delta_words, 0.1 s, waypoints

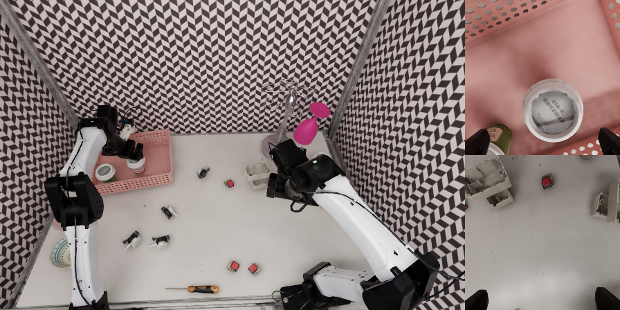R 172 650 409, 8 91 41, 98 1 -21, 94. L -400 758 647, 4 93 35, 98 2 -17, 93. Camera 874, 0 76 65, 100 0 0

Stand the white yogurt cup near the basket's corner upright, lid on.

R up 2 away 1 tipnear 1 L right 4 near 6 tipnear 2 cw 1
